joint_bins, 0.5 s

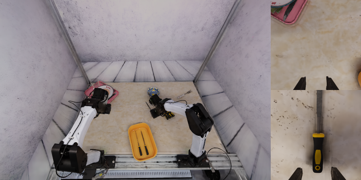R joints 33 110 71 -38 2 7, 337 -96 29, 22 10 -97, 42 -91 0, 39. L joints -6 74 67 -59 0 0, 292 273 187, 40 -5 -91, -11 -99 0, 28. Camera -133 60 888, 66 1 -75, -1 -100 -1

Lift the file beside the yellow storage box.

128 134 126 136 128 128 117 128 128 128 128 128 128 84
